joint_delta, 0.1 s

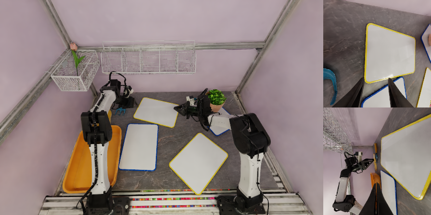R joints 16 123 74 26 -45 70, 494 -38 127, 43 86 -28, -8 -27 -96, 0. L joints 1 141 127 -56 30 7, 550 239 85, 29 -49 -82, -25 -87 43, 48. Camera -45 56 793, 63 -1 -77, -1 -100 0

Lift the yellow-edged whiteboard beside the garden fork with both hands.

R514483513394568463515 L500505497505499501499
